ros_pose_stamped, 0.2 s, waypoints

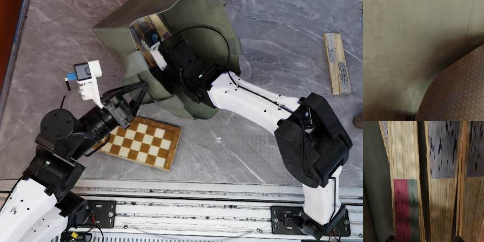R 389 107 90, 50 55 -67, 71 -70 -4, 49. L 256 119 252, 72 -70 -2, -43 -47 77, 18. Camera -2 22 817, 31 2 -95, 3 -100 -1
right_pose: {position: {x: 0.3893, y: 0.1074, z: 0.0902}, orientation: {x: -0.847, y: -0.345, z: -0.365, w: 0.173}}
right_gripper: {position: 0.0488}
left_pose: {position: {x: 0.2561, y: 0.1194, z: 0.2517}, orientation: {x: 0.714, y: 0.041, z: 0.472, w: 0.515}}
left_gripper: {position: 0.0182}

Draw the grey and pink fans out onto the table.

right_pose: {position: {x: 0.3952, y: 0.1149, z: 0.0987}, orientation: {x: -0.841, y: -0.335, z: -0.386, w: 0.176}}
right_gripper: {position: 0.0480}
left_pose: {position: {x: 0.2561, y: 0.1195, z: 0.2516}, orientation: {x: 0.715, y: 0.041, z: 0.473, w: 0.514}}
left_gripper: {position: 0.0000}
